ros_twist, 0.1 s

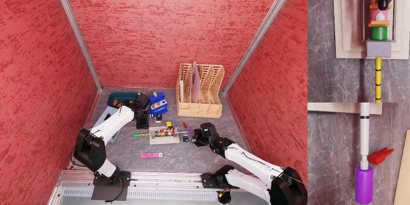R 252 -183 89, 62 24 -75, 75 7 65, 38. L 271 125 157, 16 -27 -95, -99 -8 -14, 38. Camera -135 86 872, 63 0 -77, 2 -100 2

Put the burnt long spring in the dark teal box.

right_twist: {linear: {x: 0.000, y: 0.000, z: 0.000}, angular: {x: 0.00, y: 0.00, z: 0.00}}
right_gripper: {position: 0.038}
left_twist: {linear: {x: 0.004, y: -0.140, z: 0.045}, angular: {x: 0.01, y: 0.21, z: -0.01}}
left_gripper: {position: 0.043}
